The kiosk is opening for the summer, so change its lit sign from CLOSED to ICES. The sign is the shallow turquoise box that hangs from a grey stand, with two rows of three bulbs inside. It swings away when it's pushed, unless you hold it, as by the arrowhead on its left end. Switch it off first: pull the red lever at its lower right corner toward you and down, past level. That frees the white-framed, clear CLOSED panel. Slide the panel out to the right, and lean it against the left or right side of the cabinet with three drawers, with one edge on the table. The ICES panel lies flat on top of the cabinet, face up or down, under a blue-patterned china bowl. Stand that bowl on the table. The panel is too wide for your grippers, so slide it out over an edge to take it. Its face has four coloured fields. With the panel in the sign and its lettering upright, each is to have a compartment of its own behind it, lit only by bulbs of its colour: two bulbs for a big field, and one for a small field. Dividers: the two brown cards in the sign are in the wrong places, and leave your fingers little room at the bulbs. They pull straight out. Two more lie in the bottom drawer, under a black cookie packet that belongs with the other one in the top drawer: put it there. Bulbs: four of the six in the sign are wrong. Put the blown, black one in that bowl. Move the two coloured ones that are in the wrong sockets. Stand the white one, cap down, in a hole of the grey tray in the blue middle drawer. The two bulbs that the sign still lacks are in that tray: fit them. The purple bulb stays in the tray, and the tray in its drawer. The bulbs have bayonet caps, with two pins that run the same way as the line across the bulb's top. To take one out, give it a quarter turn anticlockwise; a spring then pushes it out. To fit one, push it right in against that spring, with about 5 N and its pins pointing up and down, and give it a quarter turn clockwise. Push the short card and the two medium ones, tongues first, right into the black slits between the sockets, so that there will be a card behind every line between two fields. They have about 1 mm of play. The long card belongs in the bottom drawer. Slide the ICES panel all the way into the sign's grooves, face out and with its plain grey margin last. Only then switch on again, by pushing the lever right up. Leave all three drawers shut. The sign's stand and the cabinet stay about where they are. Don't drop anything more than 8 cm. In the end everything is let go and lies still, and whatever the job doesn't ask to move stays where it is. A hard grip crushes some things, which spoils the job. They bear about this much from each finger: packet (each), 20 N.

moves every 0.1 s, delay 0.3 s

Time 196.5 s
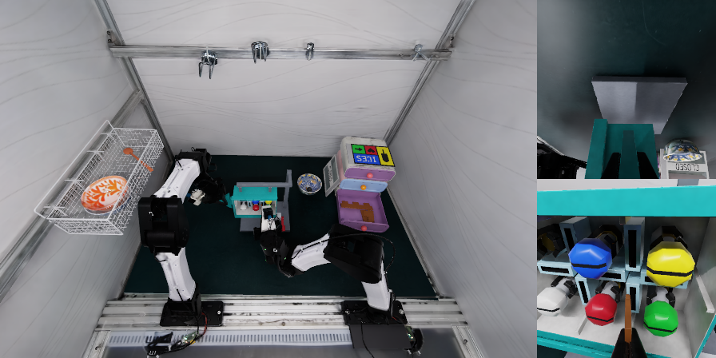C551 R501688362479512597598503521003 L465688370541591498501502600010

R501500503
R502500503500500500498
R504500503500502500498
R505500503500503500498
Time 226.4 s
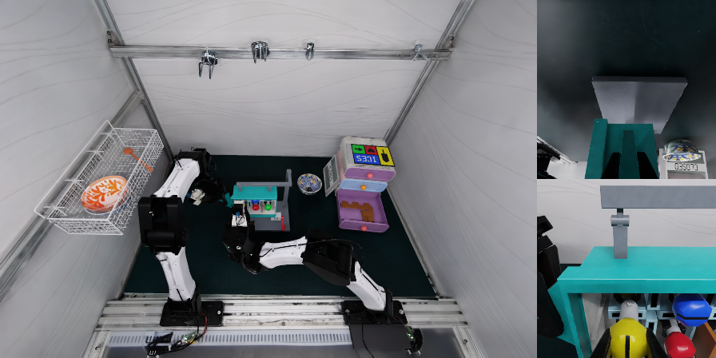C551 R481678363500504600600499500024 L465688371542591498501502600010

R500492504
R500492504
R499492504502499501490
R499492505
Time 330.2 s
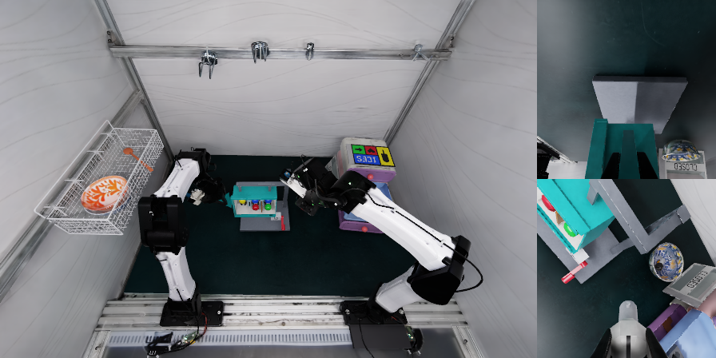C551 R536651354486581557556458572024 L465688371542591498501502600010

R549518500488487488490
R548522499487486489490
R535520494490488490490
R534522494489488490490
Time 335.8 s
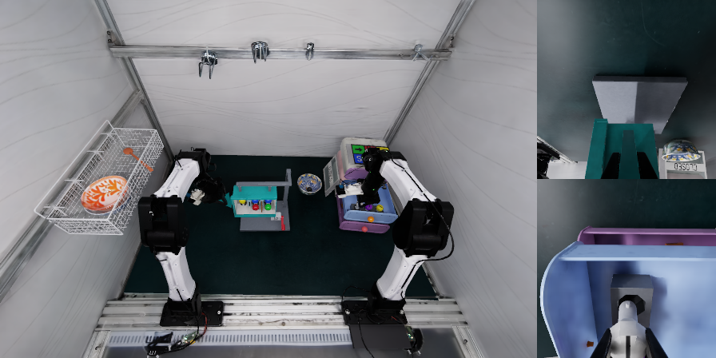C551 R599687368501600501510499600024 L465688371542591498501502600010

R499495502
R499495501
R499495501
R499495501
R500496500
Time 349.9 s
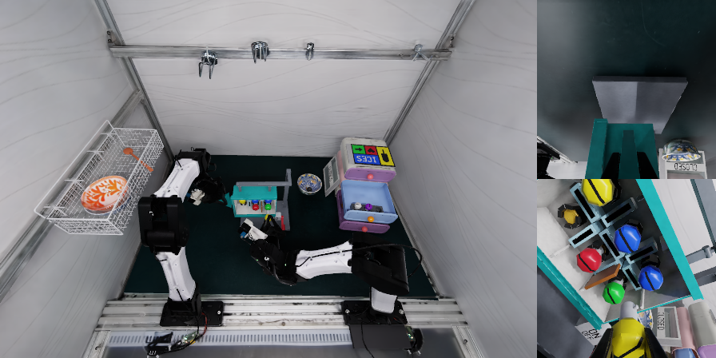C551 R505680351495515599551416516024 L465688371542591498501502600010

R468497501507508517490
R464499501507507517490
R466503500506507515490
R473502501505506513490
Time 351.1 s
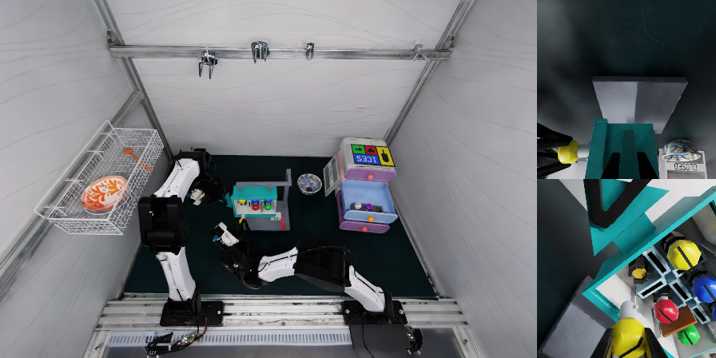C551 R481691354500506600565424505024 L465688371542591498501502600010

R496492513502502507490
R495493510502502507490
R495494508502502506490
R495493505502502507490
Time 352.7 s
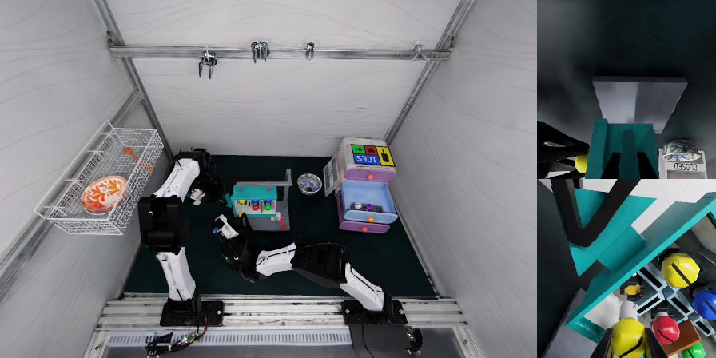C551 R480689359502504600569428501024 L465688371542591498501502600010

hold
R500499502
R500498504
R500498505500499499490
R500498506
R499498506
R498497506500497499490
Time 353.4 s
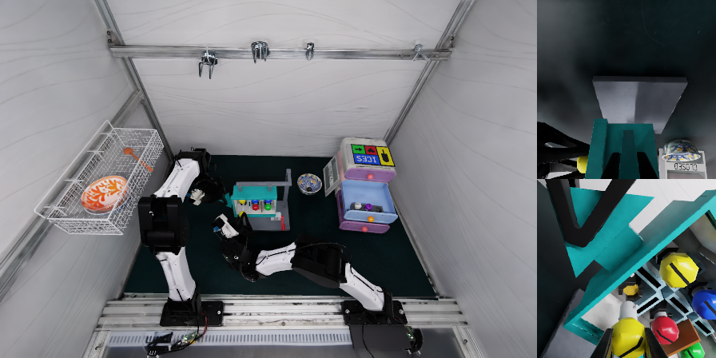C551 R481689360503504600570429501024 L465688371542591498501502600010

R497497504500497499490
R496498502500497499490
R496498500500497499490
R496498500500497499490
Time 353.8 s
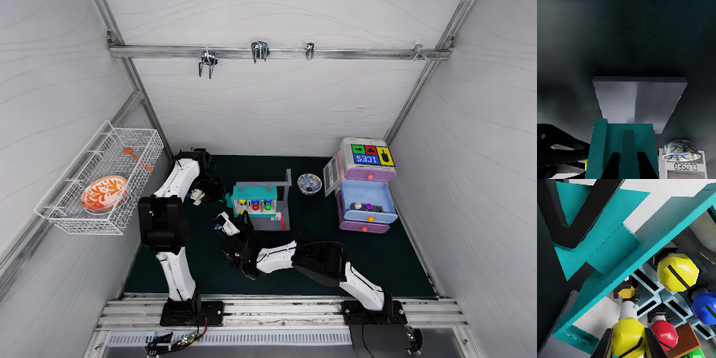C551 R482689362504504600570429500024 L465688371542591498501502600010

R496498500500497499490
R496499499500497498490
R497499499
hold
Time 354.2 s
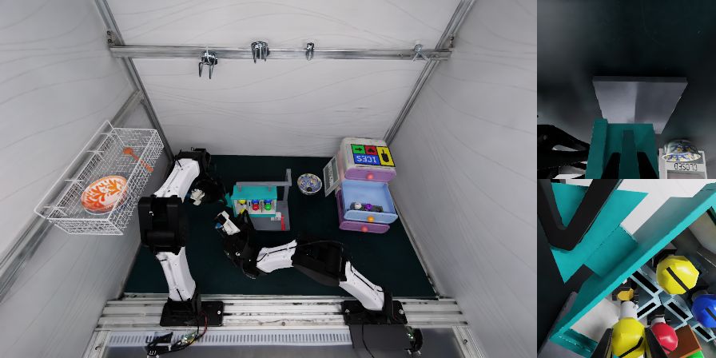C551 R482688362504504600570429500024 L465688371542591498501502600010

hold
hold
hold
hold
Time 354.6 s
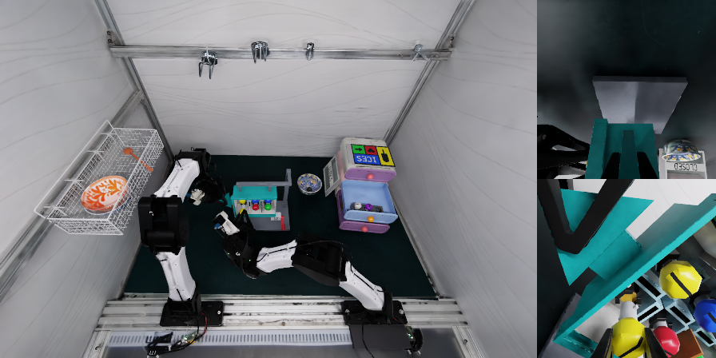C551 R481688362502504600569428501024 L465688371542591498501502600010

hold
R501499501
R501499501
R501499502
R501499502
R501499503
R501499504
R501499505500499500490
R501499505
R502499506
R502499506
R503499506
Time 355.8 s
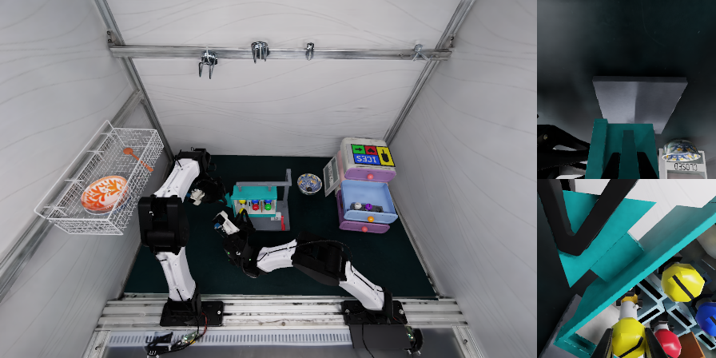C551 R481688363501504600569428502024 L465688371542591498501502600010

R503499506
R503499504
R502499503
R502500503
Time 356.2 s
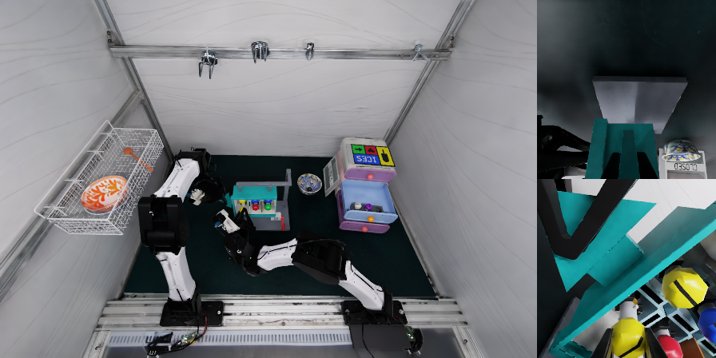C551 R481688364500504600569428503024 L465688371542591498501502600010

R503499503
R503499503
R502500503
R502500503
R502500503
R502500503
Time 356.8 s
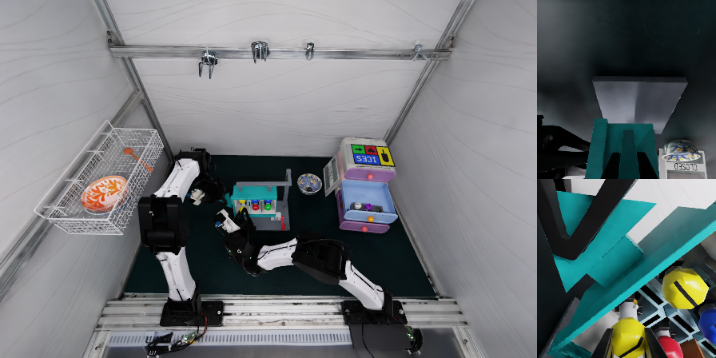C551 R481688364500504600569428503024 L465688371542591498501502600010

R502499502
R502500502
R502500501
R502500501
R502499501
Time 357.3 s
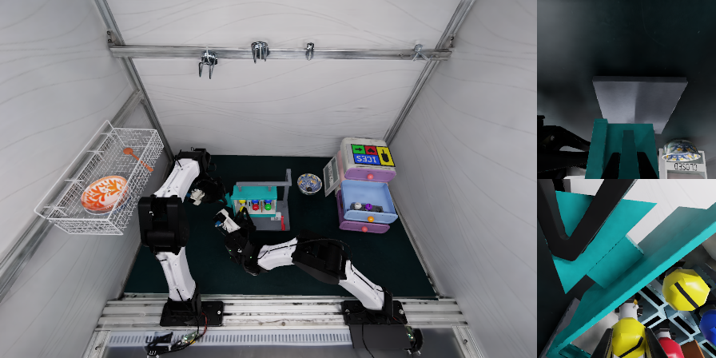C551 R481688365500504600569428503024 L465688371542591498501502600010

hold
R501500504
R501500507
R500500509
R500500511501500501490
R500500512
R499500514
R499500511 L500500498
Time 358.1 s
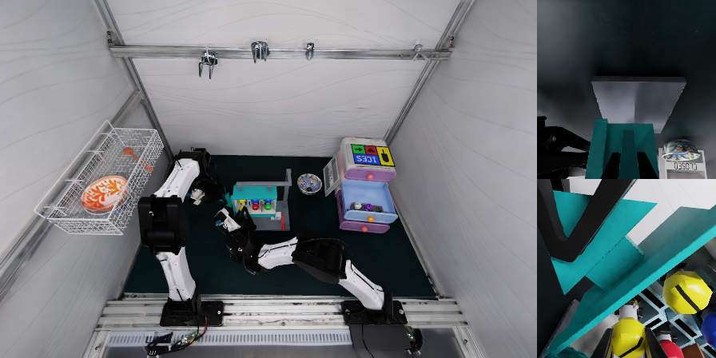C551 R481688366499504600569428504024 L465688371542591499501501600010

R499500509 L500500497
R499500507501502502490 L500500497
R499500506501502502490 L500500497
R499500506501502502490 L500500497
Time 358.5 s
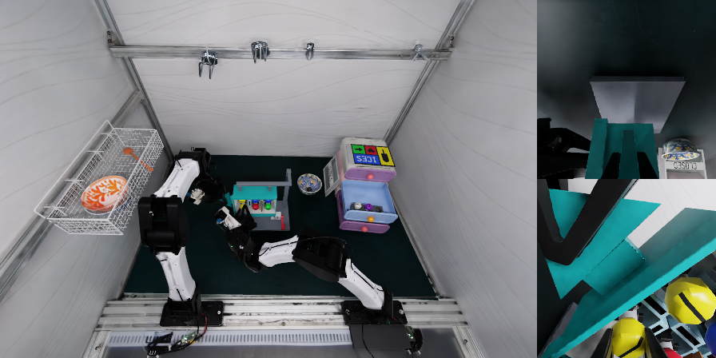C551 R481688368498504600568427505024 L465688371542591499501501600010

R499500505501502502490 L500500497
R499500503 L500500497
L500500497
L500500497
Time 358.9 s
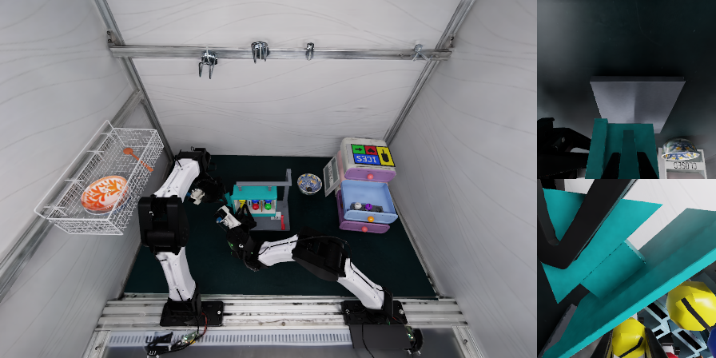C551 R481688369499504600569428503024 L465688371542591499501500600010

L500500497
L500500497
L500500497
L500500497
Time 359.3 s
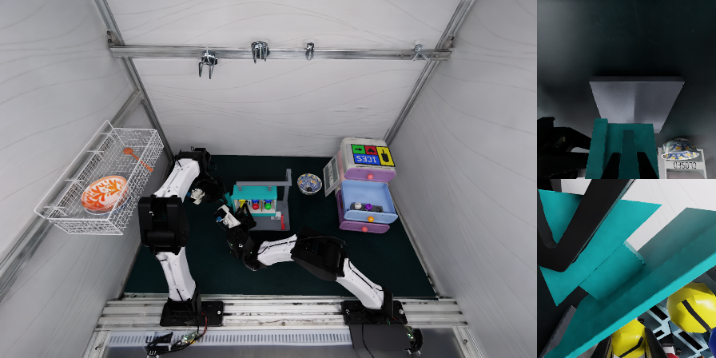C551 R481688369500503600570428502024 L465688372542591499501500600010

L500500497
R500500501499500523490 L500500497
R500500501499501546490 L500500497
R501500501499501543490 L500500497
R501500501499501529490 L500500497
R501500501499501539490 L500500497
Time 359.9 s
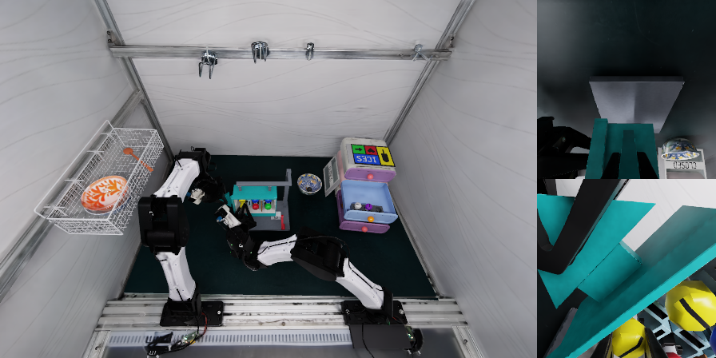C551 R481688369499503600580439502024 L465688372542591499501500600010

R501500501499501554490 L500500497
R501500501499502569490 L500500497
R501500501499502577490 L500500497
R501500501499501559490 L500500497
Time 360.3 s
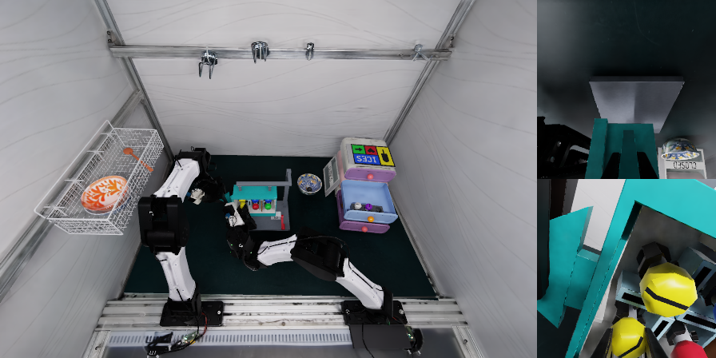C551 R481688369500503600595467501024 L465688372542591499501500600010

R501500501499500538490 L500500497
R501500501499500543490 L500500497
R501500501499501556490 L500500497
R502500498499501547490 L500500497
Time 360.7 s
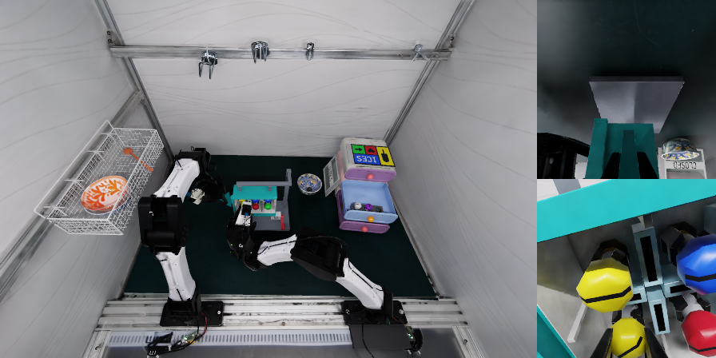C551 R481687369500503600596527499024 L465688372542591499501500600010

R502500495499500531490 L500500497
R502500494499500516490 L500500497
R501500494500499508490 L500500497
R501500494500499504490 L500500497
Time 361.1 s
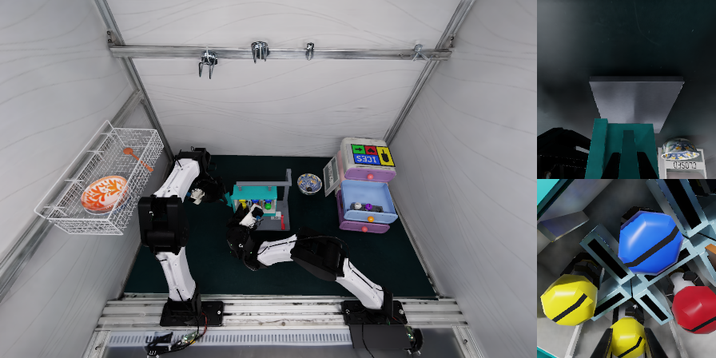C551 R481687369500503600576565498024 L465688372542591499501500600010

R501500494 L500500497
R501500494 L500500497
R501500494 L500500497
R501500495 L500500497
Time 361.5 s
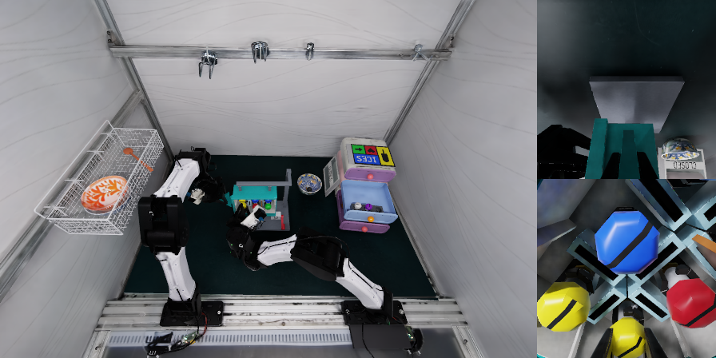C551 R482687369500503600570572497024 L465688372542591499501500600010

R501500495 L500500498
R501500497
R500500497
R500499498
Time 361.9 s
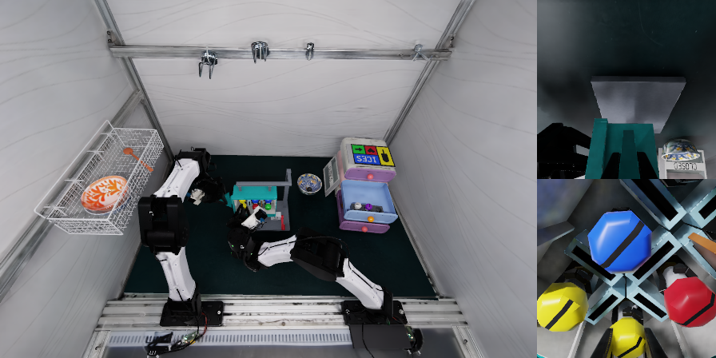C551 R482687369500503600567574498024 L465688371542591498501501600010

hold
hold
hold
hold
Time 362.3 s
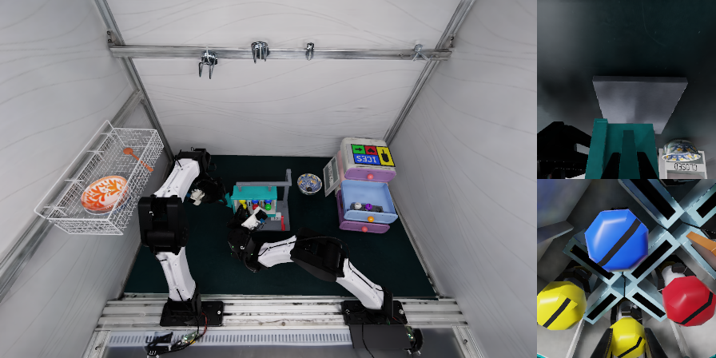C551 R482687368499503600568574498024 L465688370542591498500502600010

hold
hold
hold
R500499500500500500515
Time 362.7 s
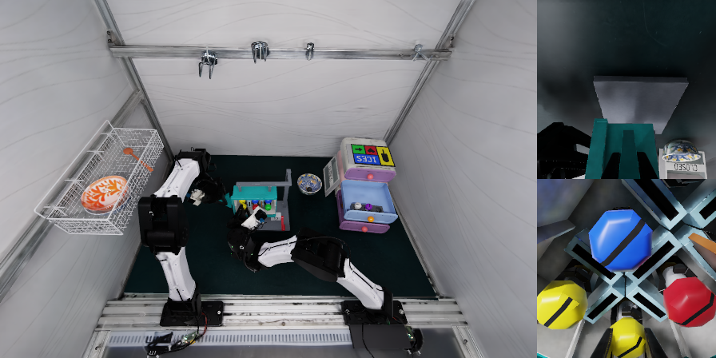C551 R482687368499503600569573498024 L465688370542591497500503600010

R501499500500500500515
R500499500500500500511
R499503499 L500500504
R499504499 L500500504
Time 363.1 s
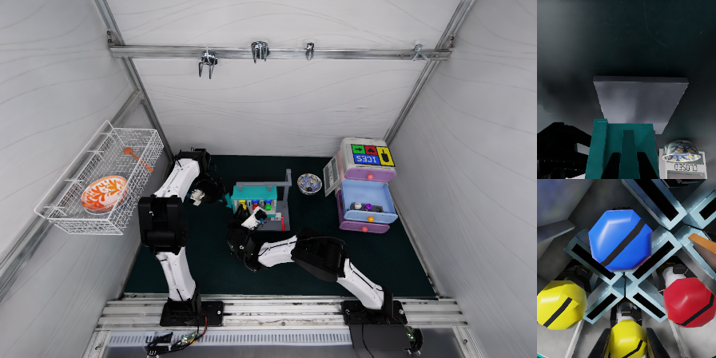C551 R482686368500503600568573498037 L465688370542591497500504600010

R499503499 L500500504
R499503492 L500500504
R499503485501500500500 L500500504
R499503476 L500500504
R499502468 L500500504
R498500463 L500500504
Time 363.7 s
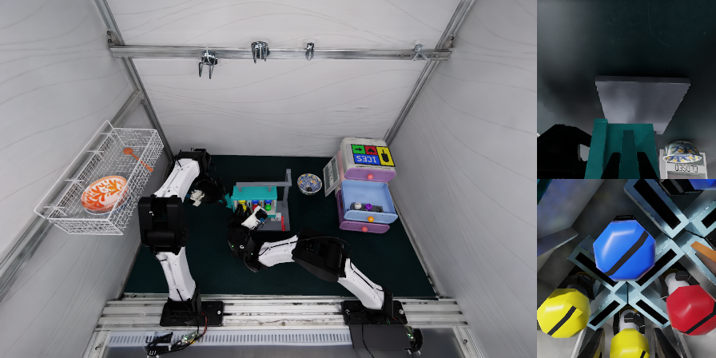C551 R482686368500503600568573498037 L465688370542591496500504600010

R497496463 L500500503
R498491475 L500500503
R498488486501500504500 L500500503
R509486491500501504500 L500500503
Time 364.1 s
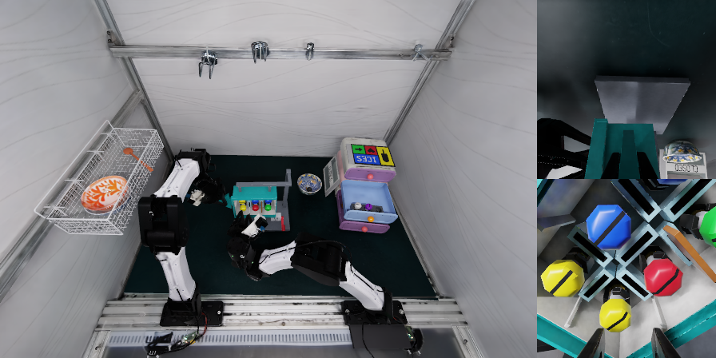C551 R483690360501504600571570497037 L465688370542591496500504600010

R520488491499501503500 L500500503
R532490488497501501493 L500500503
R536492486496501500493 L500500503
R531493488496501500495 L500500503
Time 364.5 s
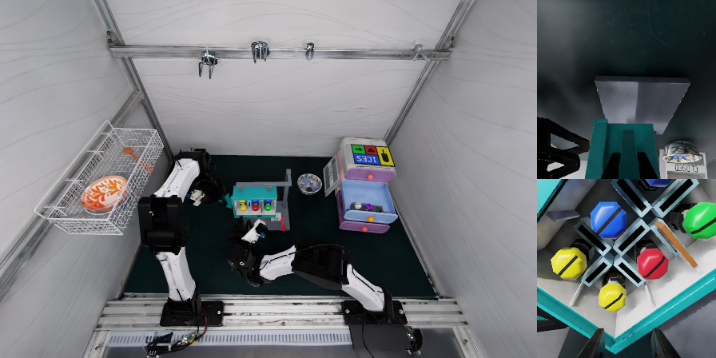C551 R485690356501504600572569496037 L465688370542591496500504600010

R532496488496502500493 L500500503
R534500487495502499493 L500500503
R540503486495502497500 L500500503
R530500489496502499500 L500500502
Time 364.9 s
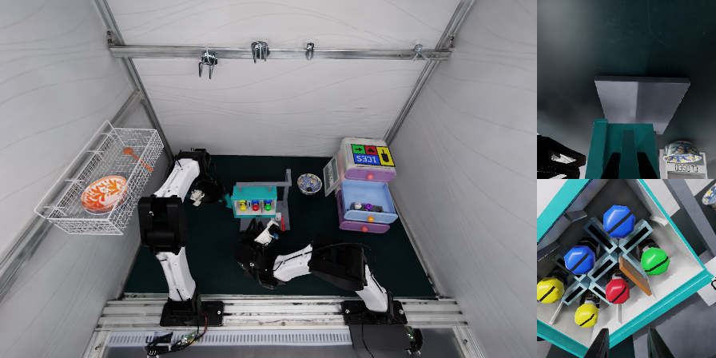C551 R497688353503508600574566492029 L465688370542591496500504600010

R530500489496502499493
R532501489496502498493
R541503487495502496500
R531502490496502497500
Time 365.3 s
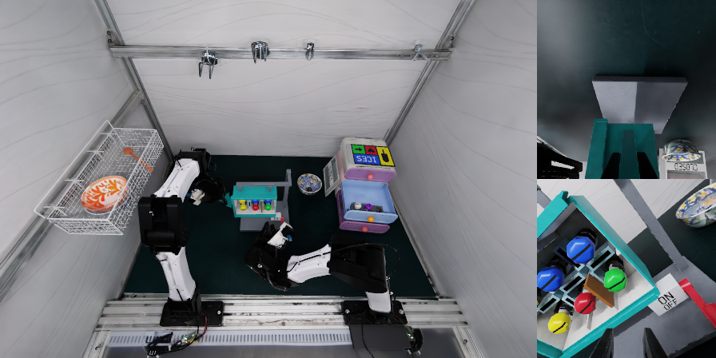C551 R508688349505514599577563487023 L465688371542591498501502600010

R531501490496502498492
R533504489495502497492
R541505487494502495500
R531504490495501497500
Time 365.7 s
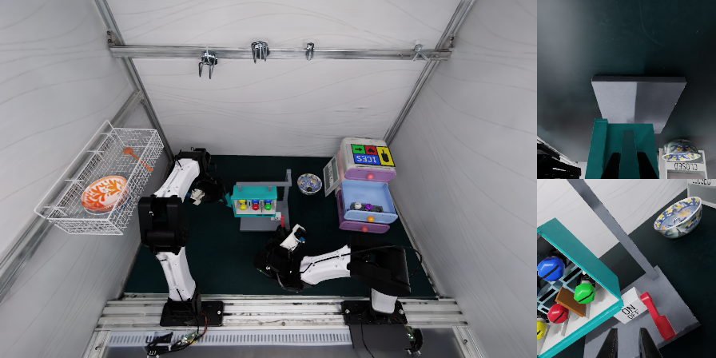C551 R520688346508518598579559483016 L465688371542591498501502600010

R531504491494501496500
R534506491493501495500
R542506491492501494500
R533504493494501495500
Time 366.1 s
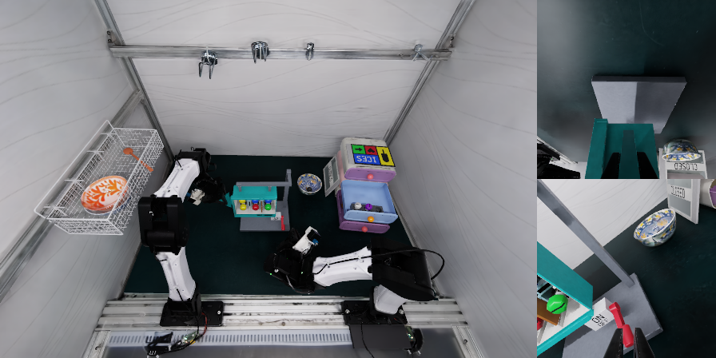C551 R531688343511522597581555478011 L465688371542591498501502600010

R533503497493501494495
R534503499491501493495
R542503500490501491500
R528502499492499492500
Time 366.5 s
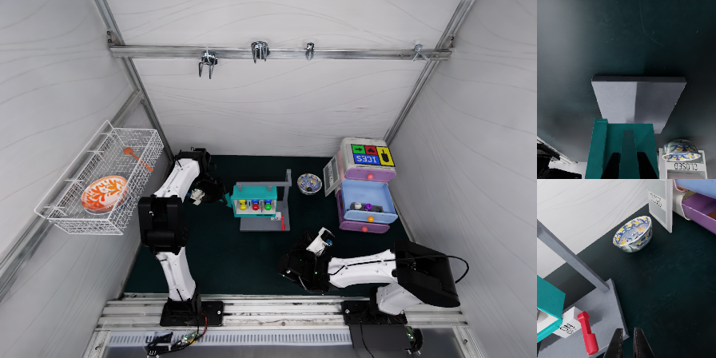C551 R543689341514527595583550474009 L465688371542591498501502600010

R527503503491498490496
R529503506489498488500
R538501510487499487500
R523500506490497490500
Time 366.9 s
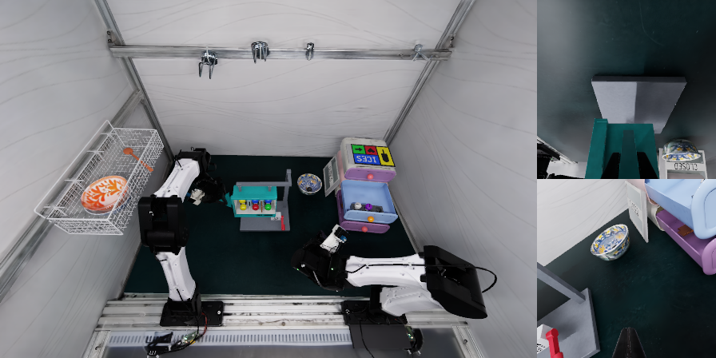C551 R555688341518533593584544468001 L465688371542591498501502600010

R522501507488495489500
R524504509486495487500
R534501514485496486500
R522501510488495489500
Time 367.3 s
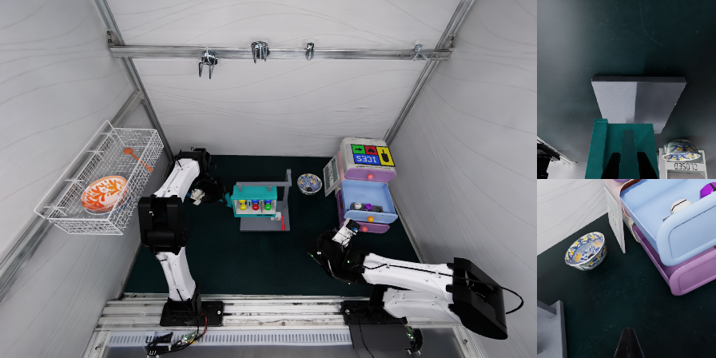C551 R567687344524540589586535461000 L465688371542591498501502600010

R519501509487493489500
R521501511486493488500
R528498514486494489500
R528493517487494490500
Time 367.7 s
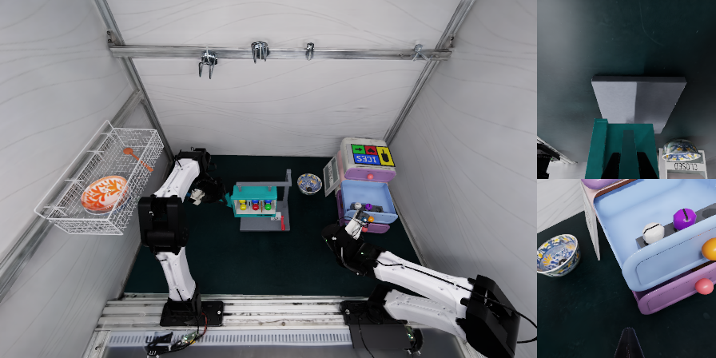C551 R579687348530548582588519457000 L465688371542591498501502600010

R524489519488492490500
R510490518492492493500
R498495515495491496500
R490500516498492497500
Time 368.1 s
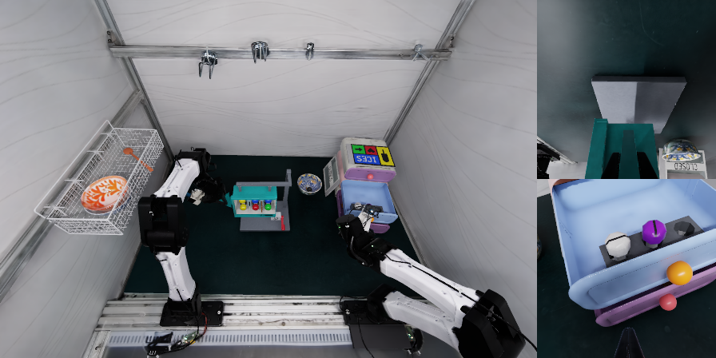C551 R592688350538556574588504452000 L465688371542591498501502600010

R490500519500494498500
R492498524504496499500
R493496529506497500500
R494495533509498500500
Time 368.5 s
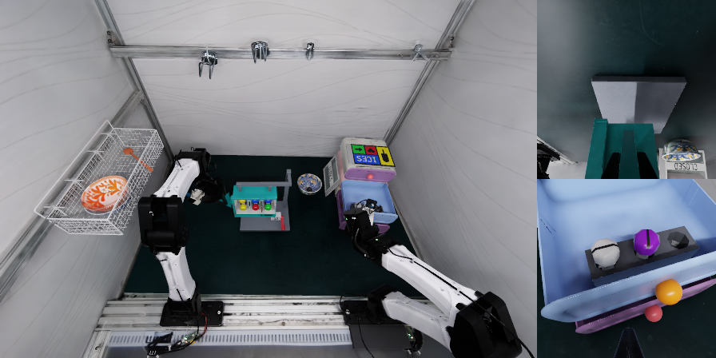C551 R596690352538560570590493457000 L465688371542591498501502600010

R494495536509497500500
R494494539511497499500
R494493542512497499500
R494492545514497499500
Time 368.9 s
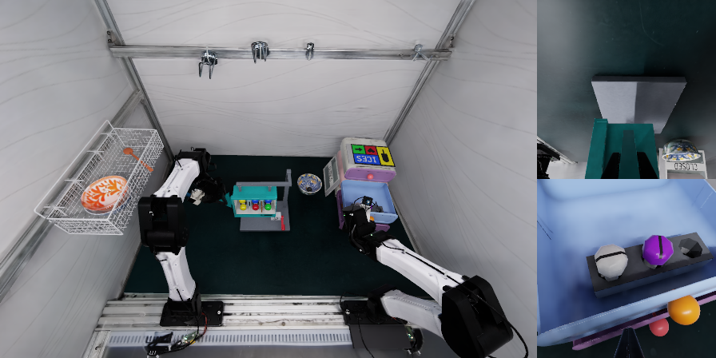C551 R596692357540559570590490458000 L465688371542591498501502600010

R494490547515497500500
R494486549516497500500
R494482551518496500500
R493478553519496500500
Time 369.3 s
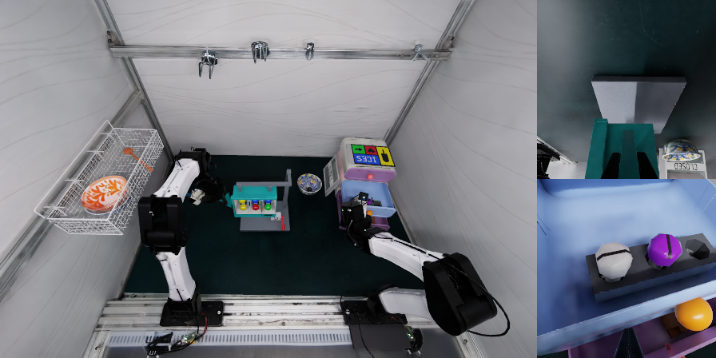C551 R598696367542554573590488458000 L465688371542591498501502600010

R493476553520496500500
R493475551520497500500
R493474550520496500500
R492472548520496500500
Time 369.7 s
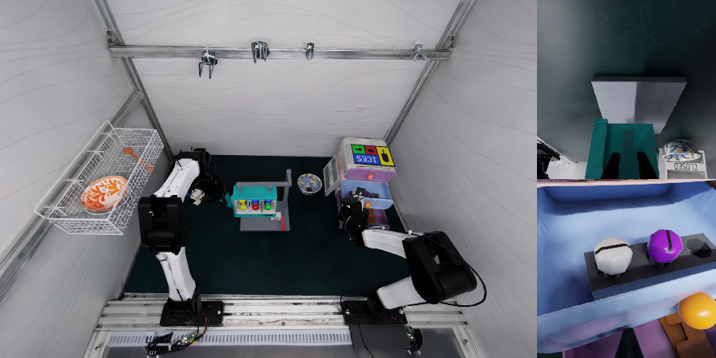C551 R599697376543548577590488457000 L465688371542591498501502600010

R492471544520496500500
R492471536518497501500
R492472532517497501500
R493473529516497501500
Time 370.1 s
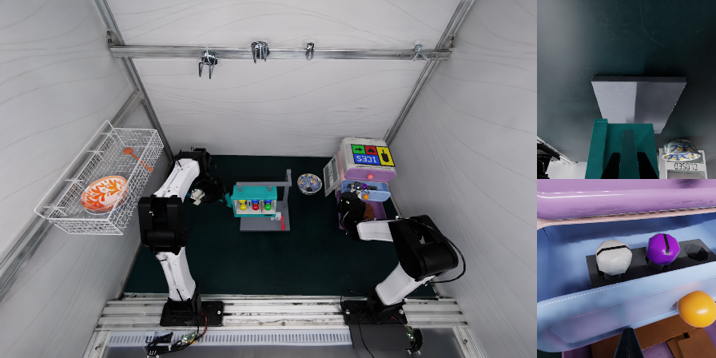C551 R600697386544540581590489457000 L465688371542591498501502600010

R494476528515497501500
R494479523512497502500
R494478522513497502500
R495477522513498501500
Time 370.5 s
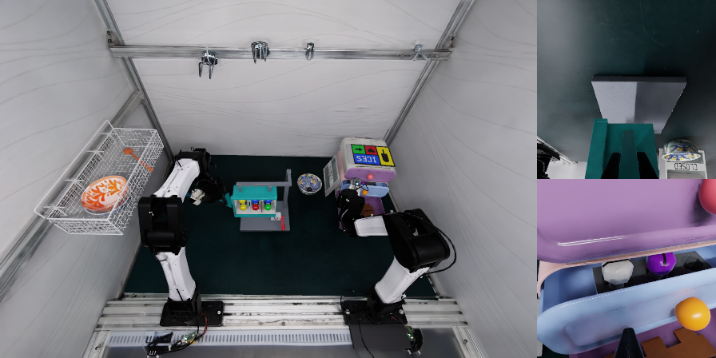C551 R600694391543533584590491457000 L465688371542591498501502600010

R495477520513498501500
R495477517512498501500
R495478514511498502500
R494481513510498502500
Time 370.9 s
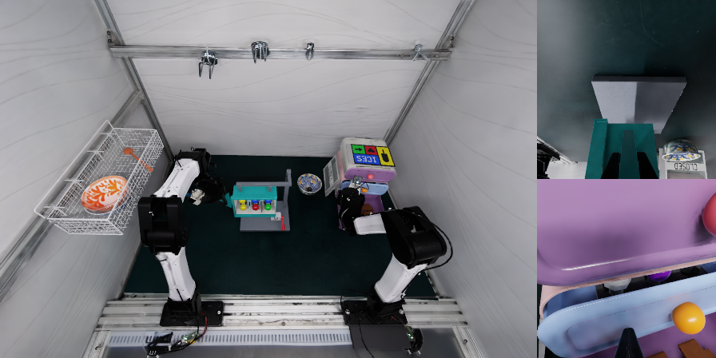C551 R600692395543528586590492457000 L465688371542591498501502600010

R494483513509498502500
R494483513509498502500
R494484512508498502500
R494484512508498502500
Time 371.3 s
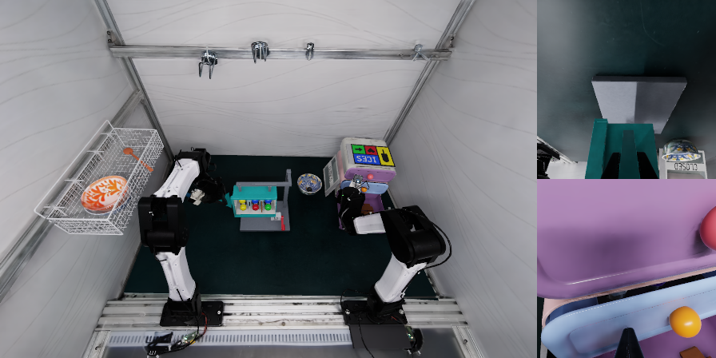C551 R600690395543526586590493457000 L465688371542591498501502600010

R494486511507498502500
R496491508505498501500
R497495504503499500500
R498498502
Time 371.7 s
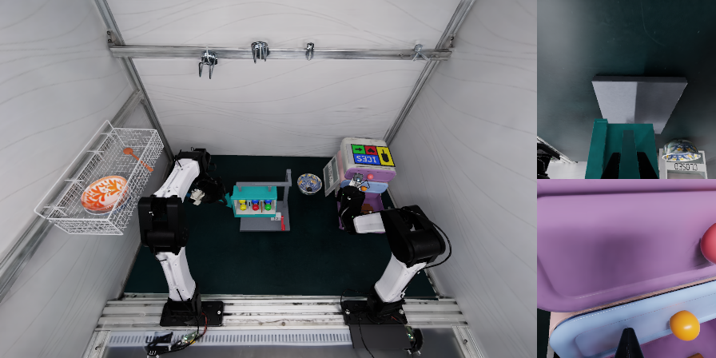C551 R600688397543524587590495457000 L465688371542591498501502600010

R498498502
R499498502
R498498502
R498498502
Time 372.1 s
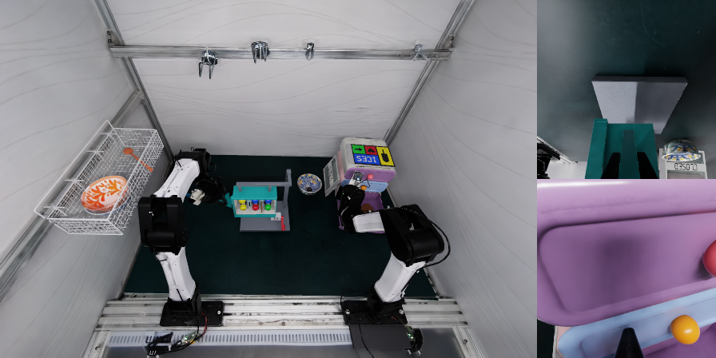C551 R600687398542521588590497457000 L465688371542591498501502600010

R498498502
R498498502
R498498502
R498498502
R498498502
R497497491
R496495481
R498491466497502502500
R499487455493504503500
R500486456491506503500
R503494453487508504500
R505510448480510503500
